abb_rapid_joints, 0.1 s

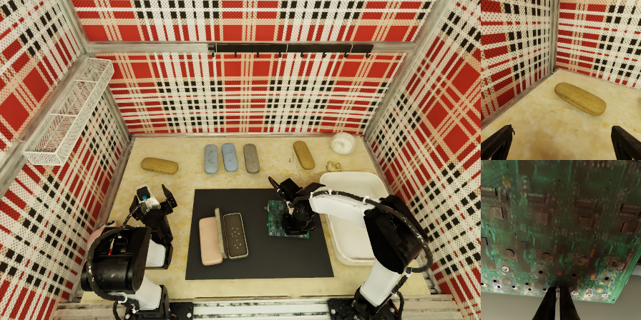R joints 34 102 62 -51 0 31, 248 -134 26, 0 0 -100, 4 -100 0, 3. L joints -1 89 10 76 -26 -5, 349 369 137, 91 40 -7, 41 -91 8, 92. Camera -128 80 895, 64 -3 -77, -2 -100 1
T_ROB_R: MoveAbsJ [33.7,101.8,62.3,-50.5,0.2,31.3], vmax, fine, tool0;
T_ROB_R: g_MoveTo 3.4;
T_ROB_L: MoveAbsJ [-0.8,89.4,9.7,75.9,-26.1,-5.3], vmax, fine, tool0;
T_ROB_L: g_MoveTo 92.0;

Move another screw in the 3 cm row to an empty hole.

T_ROB_R: MoveAbsJ [33.7,101.9,62.2,-50.4,0.2,30.7], vmax, fine, tool0;
T_ROB_R: g_MoveTo 18.4;
